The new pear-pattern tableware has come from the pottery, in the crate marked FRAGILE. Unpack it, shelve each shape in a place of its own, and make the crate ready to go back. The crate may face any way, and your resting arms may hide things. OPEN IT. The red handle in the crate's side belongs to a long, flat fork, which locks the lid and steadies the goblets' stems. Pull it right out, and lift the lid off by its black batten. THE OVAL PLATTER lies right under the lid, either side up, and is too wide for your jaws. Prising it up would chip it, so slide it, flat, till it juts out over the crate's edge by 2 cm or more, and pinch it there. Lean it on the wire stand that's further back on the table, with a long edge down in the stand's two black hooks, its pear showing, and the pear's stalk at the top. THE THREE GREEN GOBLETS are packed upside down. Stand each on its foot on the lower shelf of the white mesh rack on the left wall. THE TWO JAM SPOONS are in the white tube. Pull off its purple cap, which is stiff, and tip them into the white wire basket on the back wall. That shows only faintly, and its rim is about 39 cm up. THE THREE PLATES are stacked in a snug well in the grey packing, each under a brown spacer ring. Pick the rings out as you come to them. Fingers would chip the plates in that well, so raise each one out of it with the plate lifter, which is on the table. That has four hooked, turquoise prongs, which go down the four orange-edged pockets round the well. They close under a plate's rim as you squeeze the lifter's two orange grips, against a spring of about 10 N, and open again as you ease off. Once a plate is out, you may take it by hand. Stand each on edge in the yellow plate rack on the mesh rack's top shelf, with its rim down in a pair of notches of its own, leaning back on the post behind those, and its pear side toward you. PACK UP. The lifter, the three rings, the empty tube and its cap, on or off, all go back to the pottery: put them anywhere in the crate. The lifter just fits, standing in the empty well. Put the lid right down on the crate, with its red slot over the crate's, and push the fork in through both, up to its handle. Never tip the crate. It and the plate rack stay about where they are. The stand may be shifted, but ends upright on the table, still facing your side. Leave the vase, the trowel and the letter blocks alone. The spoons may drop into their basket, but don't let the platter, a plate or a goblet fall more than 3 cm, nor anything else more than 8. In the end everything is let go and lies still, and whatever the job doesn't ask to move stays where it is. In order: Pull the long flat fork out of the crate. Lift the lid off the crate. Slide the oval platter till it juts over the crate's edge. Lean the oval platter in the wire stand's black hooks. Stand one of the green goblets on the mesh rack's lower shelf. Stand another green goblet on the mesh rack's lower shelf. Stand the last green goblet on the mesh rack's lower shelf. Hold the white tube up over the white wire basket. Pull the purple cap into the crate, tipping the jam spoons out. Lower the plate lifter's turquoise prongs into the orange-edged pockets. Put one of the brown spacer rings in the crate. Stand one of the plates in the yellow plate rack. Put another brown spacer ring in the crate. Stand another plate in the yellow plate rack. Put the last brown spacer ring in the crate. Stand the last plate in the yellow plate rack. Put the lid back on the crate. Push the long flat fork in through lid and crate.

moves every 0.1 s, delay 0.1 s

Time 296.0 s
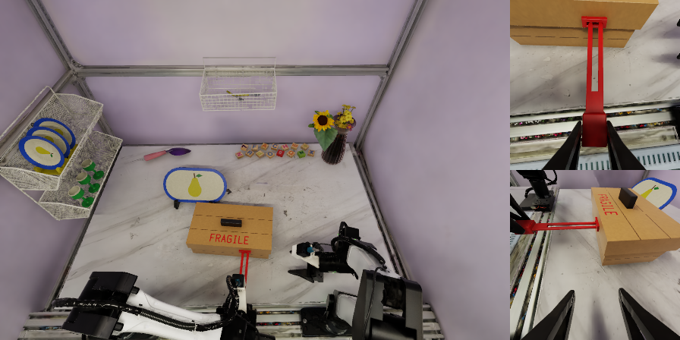C550 R526700324415549519518494598058 L487701293505582557600499491029

L499499496
L499499496
L499499497
L499499498
L499499498
L499499498
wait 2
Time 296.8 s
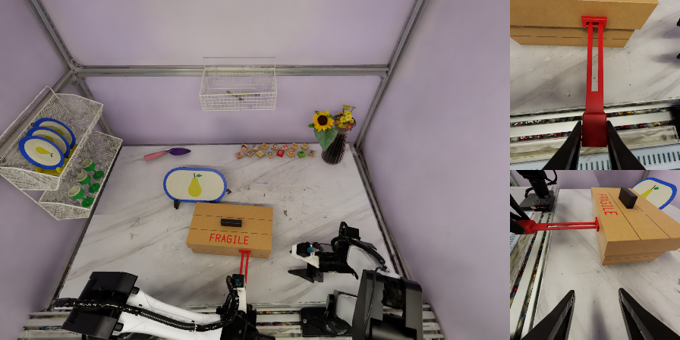C550 R526700324415549519518494598058 L487701293506582557600499491029

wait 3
L499499503
L500498505501500499490
L500498507
L501498509
